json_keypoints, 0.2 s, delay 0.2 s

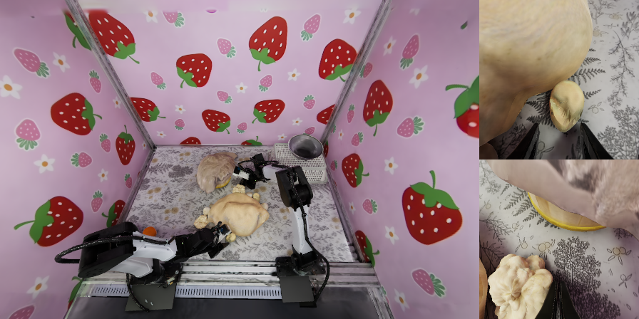R 424 -78 21, 15 65 -74, 97 -24 -1, 4. L 120 19 20, 34 -64 -69, -88 -48 1, 43. Camera -133 -60 899, 64 -1 -77, -4 -100 -2
{"right": {"points": [405.6, -156.1, 110.4, 412.0, -74.8, 21.6, 435.1, -80.4, 21.3]}, "left": {"points": [78.8, 95.8, 102.7, 92.0, 4.3, 19.9, 147.2, 34.2, 19.6]}}

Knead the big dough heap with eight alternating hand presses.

{"right": {"points": [416.5, -155.6, 113.7, 424.7, -73.6, 25.7, 447.4, -79.4, 25.5]}, "left": {"points": [76.1, 100.8, 109.0, 92.4, 5.4, 31.4, 147.7, 36.0, 31.1]}}
